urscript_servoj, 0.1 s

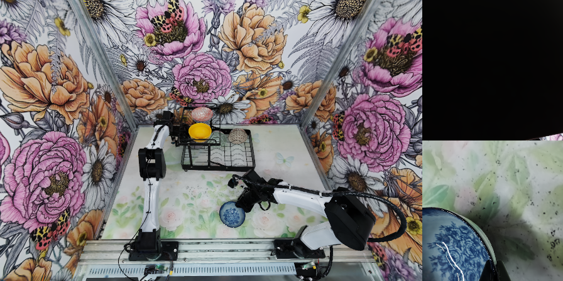R joints 43 84 41 -26 -19 -3, 180 -63 50, 3 47 -88, 77 -57 -28, 5. L joints 0 153 141 -53 59 -115, 570 154 110, 19 -86 -47, 98 20 4, 48. Camera -129 70 892, 64 -1 -77, -1 -100 0
servoj([0.7584, 1.4739, 0.7174, -0.4515, -0.3336, -0.0594]) # right
rq_move(242) # right
servoj([-0.0082, 2.6738, 2.4564, -0.9328, 1.0376, -2.0110]) # left
rq_move(123) # left

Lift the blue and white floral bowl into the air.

servoj([0.7014, 1.4476, 0.8693, -0.6466, -0.4439, 0.0125]) # right
rq_move(255) # right
servoj([-0.0161, 2.6794, 2.4500, -0.8629, 0.9520, -2.0397]) # left
rq_move(215) # left
